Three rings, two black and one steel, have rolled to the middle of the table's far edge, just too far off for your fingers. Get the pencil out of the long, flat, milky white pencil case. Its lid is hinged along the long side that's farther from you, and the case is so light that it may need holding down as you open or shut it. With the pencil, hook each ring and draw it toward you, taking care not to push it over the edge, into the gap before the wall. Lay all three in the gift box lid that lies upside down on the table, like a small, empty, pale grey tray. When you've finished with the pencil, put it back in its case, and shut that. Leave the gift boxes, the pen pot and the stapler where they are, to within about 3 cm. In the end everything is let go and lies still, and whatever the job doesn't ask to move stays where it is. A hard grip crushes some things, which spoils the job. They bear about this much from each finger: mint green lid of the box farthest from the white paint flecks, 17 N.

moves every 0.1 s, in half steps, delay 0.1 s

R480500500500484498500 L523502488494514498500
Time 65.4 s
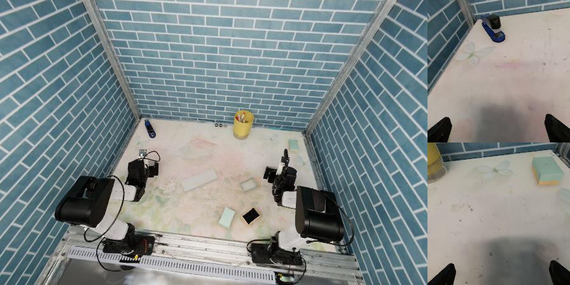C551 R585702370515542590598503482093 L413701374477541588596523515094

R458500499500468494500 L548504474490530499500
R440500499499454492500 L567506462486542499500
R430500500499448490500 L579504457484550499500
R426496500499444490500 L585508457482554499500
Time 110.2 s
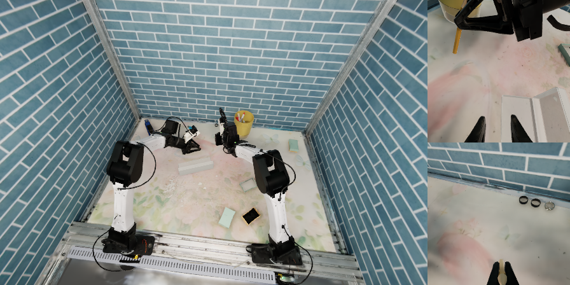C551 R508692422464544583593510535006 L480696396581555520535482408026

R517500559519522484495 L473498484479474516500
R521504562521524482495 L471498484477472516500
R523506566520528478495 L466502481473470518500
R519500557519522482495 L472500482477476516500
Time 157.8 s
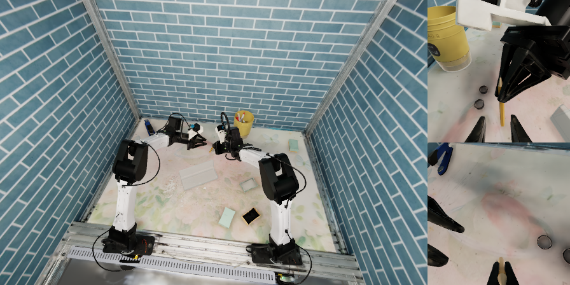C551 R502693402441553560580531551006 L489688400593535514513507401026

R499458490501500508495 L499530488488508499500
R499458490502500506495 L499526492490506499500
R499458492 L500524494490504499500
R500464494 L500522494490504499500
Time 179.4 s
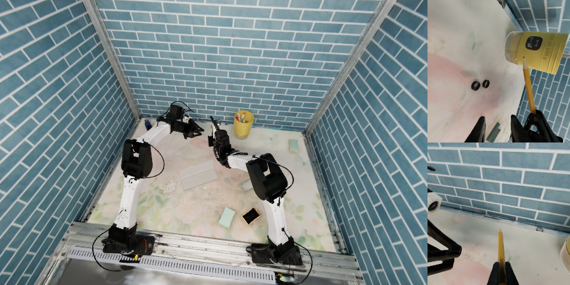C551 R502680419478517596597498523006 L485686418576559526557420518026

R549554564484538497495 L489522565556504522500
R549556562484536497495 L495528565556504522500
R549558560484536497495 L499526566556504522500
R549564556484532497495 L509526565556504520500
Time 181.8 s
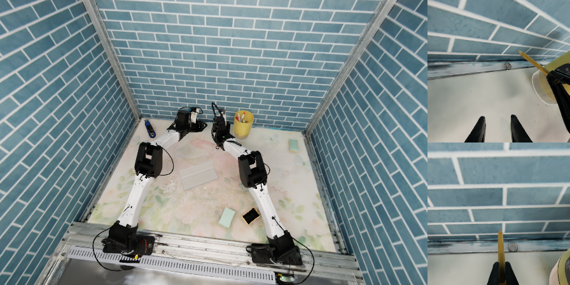C551 R515692450510523597600497491006 L488700442563546562577450459026

R510542499492504499495
R510528499494504498495
R506510500
R502494500
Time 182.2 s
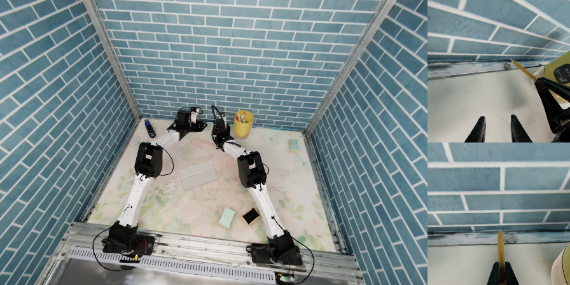C551 R516698450511527596599496490006 L488700443563546562577450459026

R500488502
R498492500
R498494500
hold
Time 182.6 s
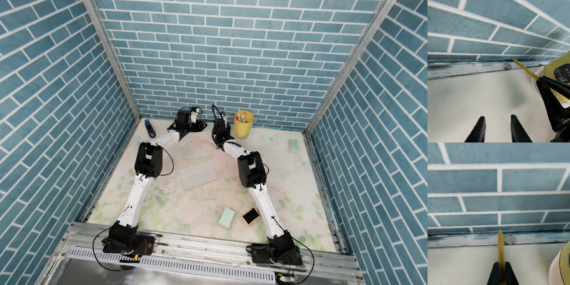C551 R517698450512526596599496489006 L488700443563546562577450459026

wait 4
R506500500496500500495
R516502501494502500495
R520508500490502501495
R524510504488502503495
R523516506488502503495
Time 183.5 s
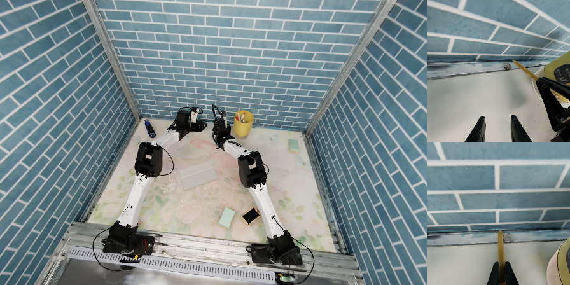C551 R518698450513529595599496488006 L488700443563546562577450459026

R514524505486500503495
R506540502486498503495
R500554498484496501495
R498554496486496499495
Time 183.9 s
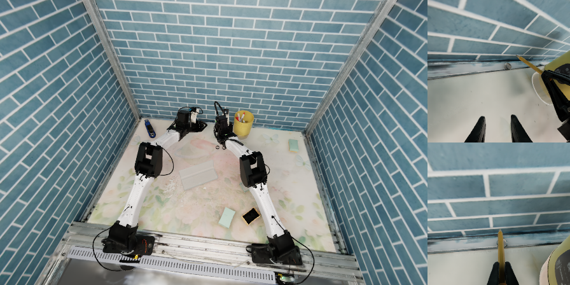C551 R521697451514531594599497486006 L488700442563546562577450459026

R500548498488498501495
R500538500490498501495
R500530502494498500495
R500528502494498500495
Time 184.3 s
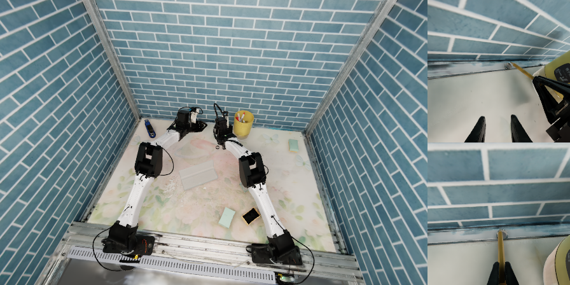C551 R520702451514535593599496486006 L488700442563546562577450459026

R502526500
R502522500
R502520498
R502518500
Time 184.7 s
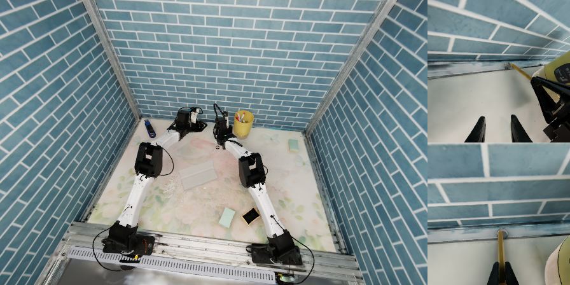C551 R520703451514536592599496486006 L488700442563546562577450459026

R502518500
R502518500
R502514500
R500508500
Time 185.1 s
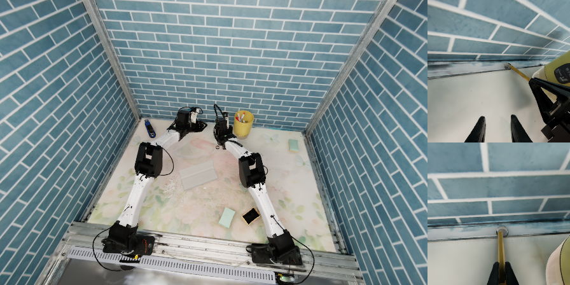C551 R521704451514537592599496487006 L488700442563546562577450459026

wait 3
R498504500
R498508502
R498510504
R498512506502500500495
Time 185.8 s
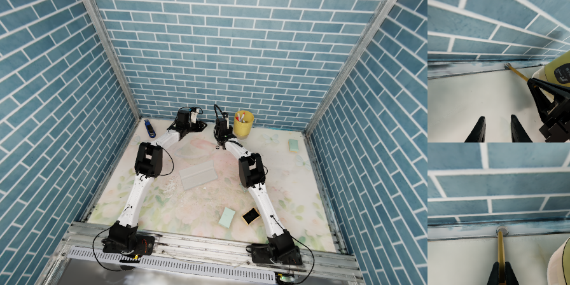C551 R521705452513537592599496487006 L488700442563546562577450459026

R496512506
R496512506502500500495
R498512506504500498495
R498512506504498498495
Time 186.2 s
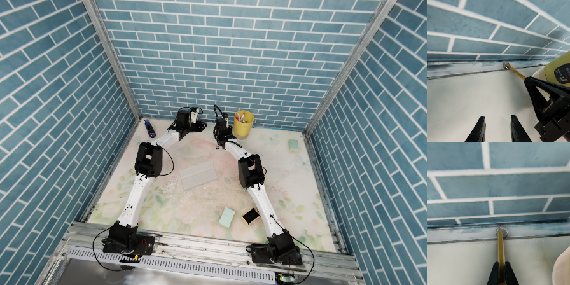C551 R520706453513536593599497487006 L488700442563546562577450459026

R498512506506498498495
R498514506506498498495
R500514506506498496495
R500514506506496496495
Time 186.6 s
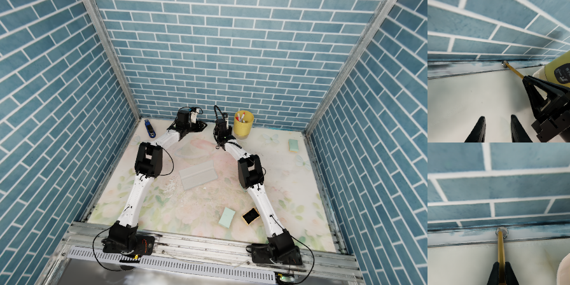C551 R520706454513533594599499487006 L488700442563546562577450459026

R502514506505496494495
R504514506504496494495
R504512504504498496495
R504512502
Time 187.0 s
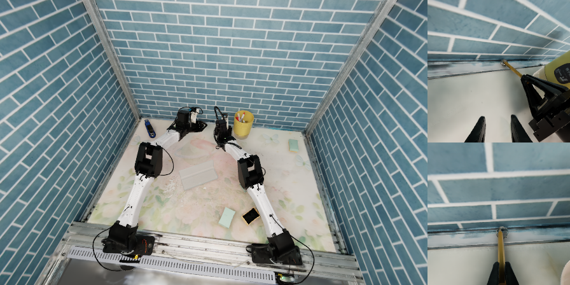C551 R520707455512531594599498488006 L488700442563546562577450459026

R502512500
R502512500
R502512498
R502512498
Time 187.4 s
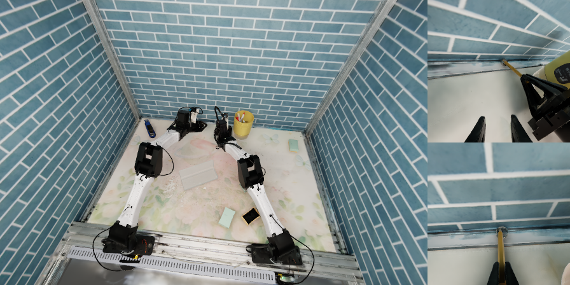C551 R520707455512530595599498488006 L488700442563546562577450459026

R504510498
R504510498
R502508498
R502506496
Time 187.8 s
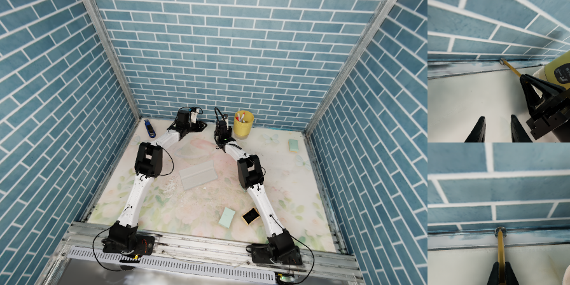C551 R520707455511528595599498489006 L488700442563546562577450459026

R502506496
R502506496
R502506496
R502506496
R502506496
R502506496
R502506496
R502506496
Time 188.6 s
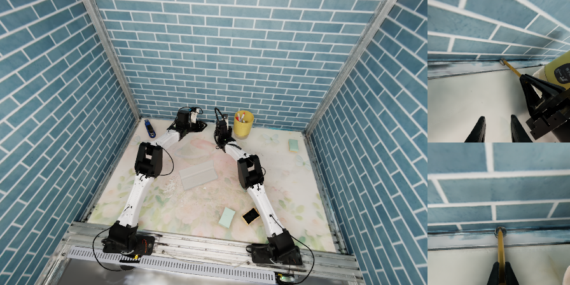C551 R520707455511528595599498489006 L488700442563546562577450459026

R502508496
R502510494498500498495
R501510492
R499512492502500498495
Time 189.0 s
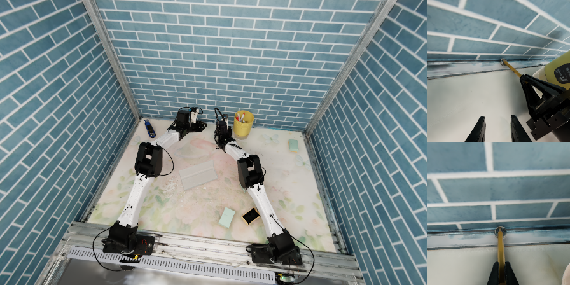C551 R520707455511528595599498489006 L488700442563546562577450459026

R500512494
R498512496
R498512496
R498512498
